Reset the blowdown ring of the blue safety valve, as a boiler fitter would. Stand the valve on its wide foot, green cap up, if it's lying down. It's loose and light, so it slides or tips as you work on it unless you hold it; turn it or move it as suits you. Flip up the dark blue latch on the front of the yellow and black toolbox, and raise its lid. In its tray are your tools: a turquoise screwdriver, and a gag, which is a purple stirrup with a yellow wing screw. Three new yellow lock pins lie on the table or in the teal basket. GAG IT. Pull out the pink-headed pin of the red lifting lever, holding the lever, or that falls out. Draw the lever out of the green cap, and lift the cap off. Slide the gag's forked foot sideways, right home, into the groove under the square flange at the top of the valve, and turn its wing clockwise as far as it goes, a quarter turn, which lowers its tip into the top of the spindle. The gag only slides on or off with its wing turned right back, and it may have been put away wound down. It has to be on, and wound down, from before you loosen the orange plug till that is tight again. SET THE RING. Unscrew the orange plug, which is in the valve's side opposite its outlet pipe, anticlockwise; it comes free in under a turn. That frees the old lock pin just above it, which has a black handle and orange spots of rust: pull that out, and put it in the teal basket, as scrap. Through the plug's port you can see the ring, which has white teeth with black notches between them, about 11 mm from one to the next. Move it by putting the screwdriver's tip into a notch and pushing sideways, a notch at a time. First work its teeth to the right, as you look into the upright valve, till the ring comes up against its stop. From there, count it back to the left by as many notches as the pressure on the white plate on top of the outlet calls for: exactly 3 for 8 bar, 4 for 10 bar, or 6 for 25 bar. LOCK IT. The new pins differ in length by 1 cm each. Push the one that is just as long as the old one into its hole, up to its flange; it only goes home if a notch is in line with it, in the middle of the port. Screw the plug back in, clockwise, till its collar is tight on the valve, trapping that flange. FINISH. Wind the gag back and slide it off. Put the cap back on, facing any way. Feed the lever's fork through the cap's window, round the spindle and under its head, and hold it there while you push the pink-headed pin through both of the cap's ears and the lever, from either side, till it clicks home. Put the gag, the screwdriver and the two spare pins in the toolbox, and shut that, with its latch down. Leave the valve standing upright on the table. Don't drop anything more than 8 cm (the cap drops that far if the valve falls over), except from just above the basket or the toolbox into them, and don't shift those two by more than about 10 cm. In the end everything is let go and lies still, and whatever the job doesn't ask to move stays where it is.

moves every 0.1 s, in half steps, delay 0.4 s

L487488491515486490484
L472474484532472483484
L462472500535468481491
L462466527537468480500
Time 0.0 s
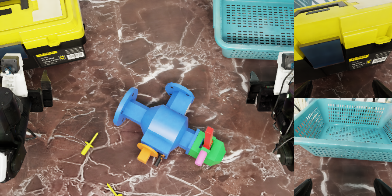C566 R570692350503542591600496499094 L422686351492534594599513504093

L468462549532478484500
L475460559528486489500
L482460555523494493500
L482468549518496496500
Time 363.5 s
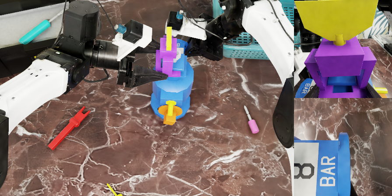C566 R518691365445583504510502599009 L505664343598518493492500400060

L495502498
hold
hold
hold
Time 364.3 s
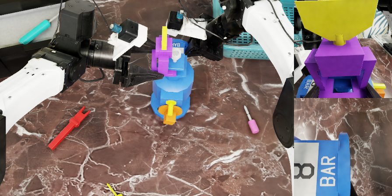C566 R518691365444583504511502599009 L503665343598518492492500400060

L452500501
L449502500
L449502496
L446500495
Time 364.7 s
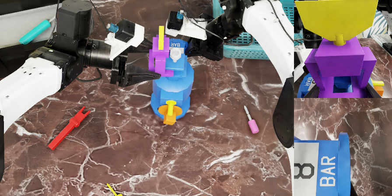C566 R518691365444583504511502599009 L501664343598518492492500400060

L445494498501506502490
L423478511507502519490
L399468520510498535490
L376482524508494554490
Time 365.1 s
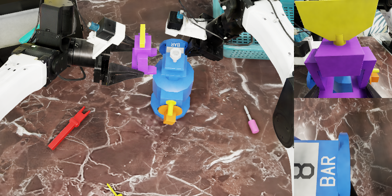C566 R518691365444583504511502599009 L492665344598519494494499400060

L364522517499490567490
L360556510489488574490
L359568506487488578490
L357568512488488577490
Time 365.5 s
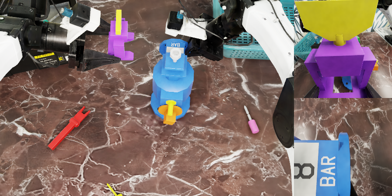C566 R518691365444583504511502599009 L479654350597526500496512401060

L353564518491488578490
R499498498 L351566523493486577490
R498498501 L350566526493486577490
L347568528495484576490
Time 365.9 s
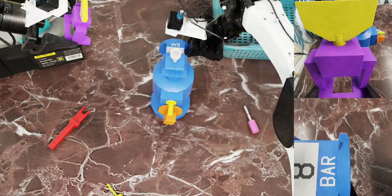C566 R518691365444583504510502599009 L456652357583555513502520402060

L344564531496484575490
L342564532496482575490
L340560537499482576490
L340560542501482575490
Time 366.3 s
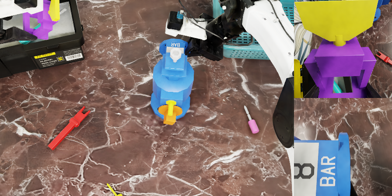C566 R518691365444583504510502599009 L434654363557579524502528404060

L337556548505482575490
L340550555509482573490
L345548555510482571490
L389542542505488551490
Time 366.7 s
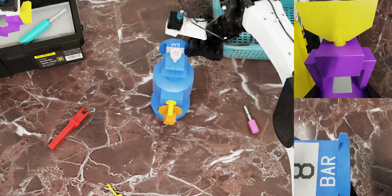C566 R518691365444583504510502599009 L412658367525592531500532405060

L432536533500492533490
L465552524493496517490
L480582519484496508490
L485608514479496503490
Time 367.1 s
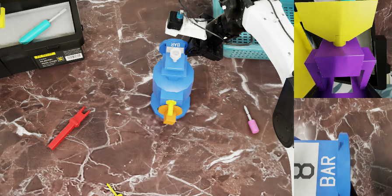C566 R518691365444583504510502599009 L390664373493593536496536407060

L487624511476498501490
L490598507480498501490
L491566509486498503490
L491542509491496504490
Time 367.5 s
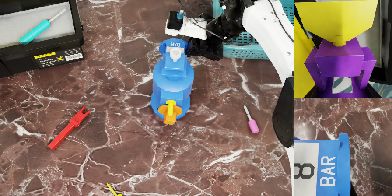C566 R518691365444583504510502599009 L385667375485592536494535407060

L490532507494496505490
L491528504494496505490
L491530504494496505490
L494528505495498503490
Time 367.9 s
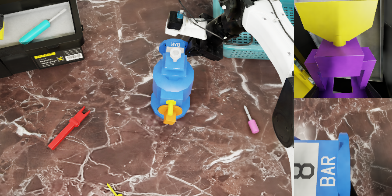C566 R518691365444583504510502599009 L385677375486595529494528404060

L495520504
L499508503
L502496504
L501492502
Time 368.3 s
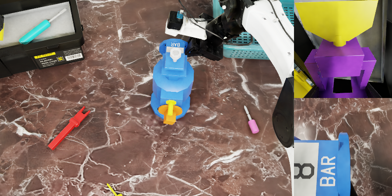C566 R518691365444583504510502599009 L384679375485595527494527404060

L501492502
L500494500
L502496499
hold
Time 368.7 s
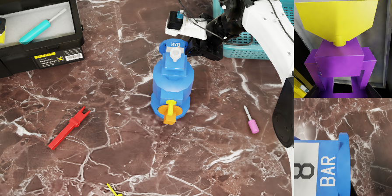C566 R518691365444583504510502599009 L383682376484595525495525403060

hold
hold
R500498500500500500526 L501500497500500500514
R500498500500500500526 L499502498500500500512
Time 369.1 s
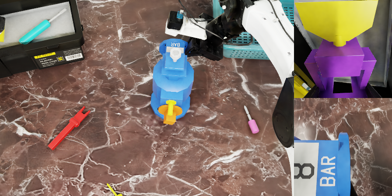C566 R518691365444583504510502599009 L383681376484595526495526403060

R500498500500500500520 L499502498500500500511
R500490500
R521454498 L502456499510500502500
R543422497 L501414497521500506500
R544420494 L501404497523500507500
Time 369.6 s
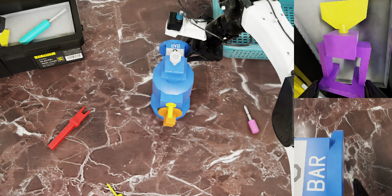C566 R519692365445583503511503599033 L383682376484595526495526403071

R539436490 L499404498523500507500
R527464478496504502500 L506436495515498504500
R515472475499510503500 L513472489507498501500
R525464468504534503500 L547496459500494496500
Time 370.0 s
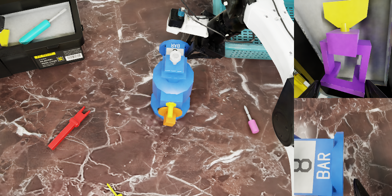C566 R520688366445583504510502599033 L383678376483594529495528404071

R536450465511556504500 L581498434497490490500
R544434472519574502500 L607486419501486488500
R544426490528584502500 L614472423507484488500
R546440502529588504500 L605478423507480488500
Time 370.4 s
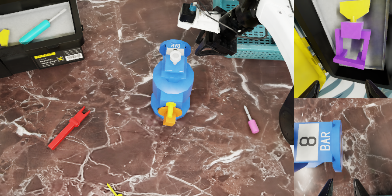C566 R526687364446584503514505599033 L384670374482592535496534406071

R549458501526592503500 L599492421505478487500
R553472499522594505500 L599506421500478487500
R551474495524594504500 L603510419499478485500
R551474495524594504500 L603510419499476485500
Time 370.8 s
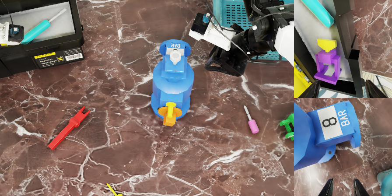C566 R532682353452585520544504590033 L402671360487595530501530405071

R555474494526594503500 L600510418499476485500
R558476492526594503500 L599512416499474485500
R562480486526596503500 L599514416499474485500
R563482483526596503500 L599516416499474485500
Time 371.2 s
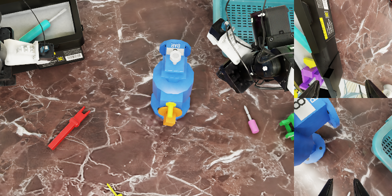C566 R540683348468585541577498564033 L420673346491596527509527404071

R566482479526598503500 L600518418498474483500
R568484476526598503500 L600520418497472484500
R571486472525598501500 L600522418497472484500
R573492467525598501500 L600524418497472484500
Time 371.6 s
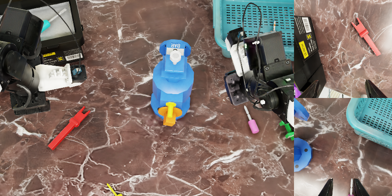C566 R546685342491584554596493527033 L438676331496597524518524405071

R576496459524600499500 L600526418496472482500
R577502452521600498500 L600526423498470481500
R577510447518598496500 L602526422498470481500
R576514445515598495500 L607528422497470479500
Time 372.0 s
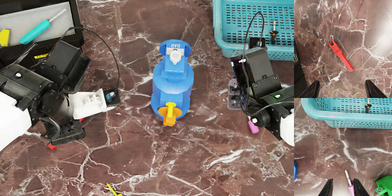C566 R553686338516580558598491485033 L456681317501598520526519405071

R573506449517596494500 L607530422495470480500
R571498450519596493500 L607538424493470481500
R570498446521594492500 L607548424492472484500
R571500441518594491500 L607552424490472485500
